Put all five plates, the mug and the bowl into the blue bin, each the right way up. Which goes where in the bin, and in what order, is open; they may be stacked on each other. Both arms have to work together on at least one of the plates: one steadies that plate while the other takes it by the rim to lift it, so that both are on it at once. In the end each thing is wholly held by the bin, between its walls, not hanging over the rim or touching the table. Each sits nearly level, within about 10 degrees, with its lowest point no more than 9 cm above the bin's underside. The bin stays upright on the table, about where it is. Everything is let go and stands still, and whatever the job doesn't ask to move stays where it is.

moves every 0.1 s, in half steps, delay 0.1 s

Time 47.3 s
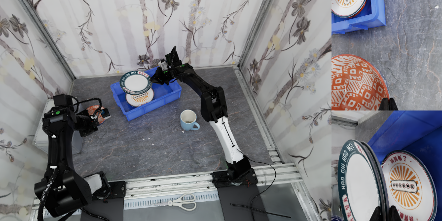C556 R474692439419556518558581509011 L420680361523587545540534415003

R482432496511490519490
R486446496508492515490
R492460498508496511490
R496470500506498507490
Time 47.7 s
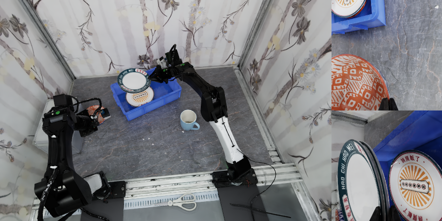C556 R471687438415550516552584514011 L420680361523587545540534415003

R499476502
R500482500
R502484501
R502484501
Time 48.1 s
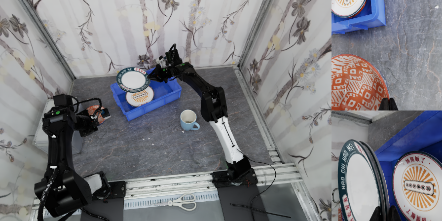C556 R471686438414549516551585515011 L420680361523587545540534415003

R502484501
R502486501
R502486501
R502486501
R502486501
R502488501
R503492499
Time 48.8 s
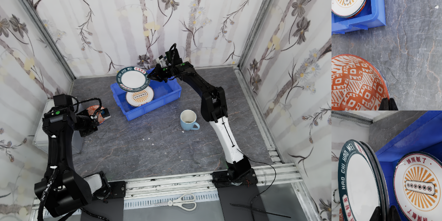C556 R471684438414548516550585516011 L420680361523587545540534415003

hold
R502506501
R502514501
R502516501
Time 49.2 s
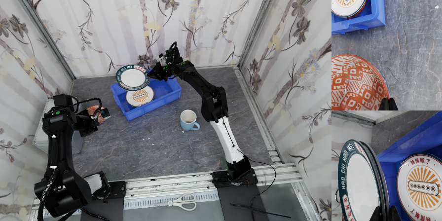C556 R471682438414547517550585517011 L420680361523587545540534415003

R502516501
R502524501
R504532502498500495490
R506552501499498488490
R508570502500494482490
R511594501499492478491
